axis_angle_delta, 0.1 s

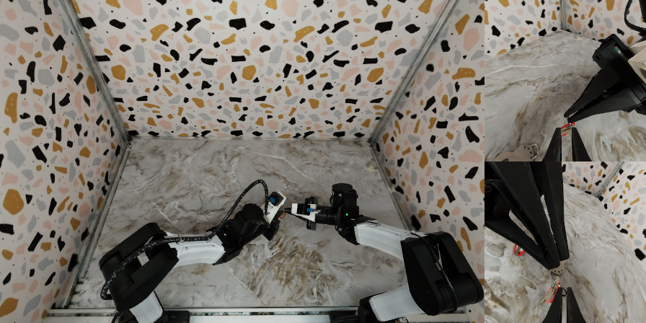R 308 -100 115, 32 87 -37, 89 -15 42, 5. L 291 -63 140, 61 -71 -34, -75 -66 1, 11. Camera -115 75 875, 64 -2 -77, -1 -100 2

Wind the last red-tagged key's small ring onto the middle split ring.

right position: 0.1 0.4 1.1; rotation: 0.34 -0.76 0.55 2.7; gripper: 0.1
left position: 0.4 -0.6 -1.2; rotation: 0.69 0.69 0.20 1.6; gripper: 1.1
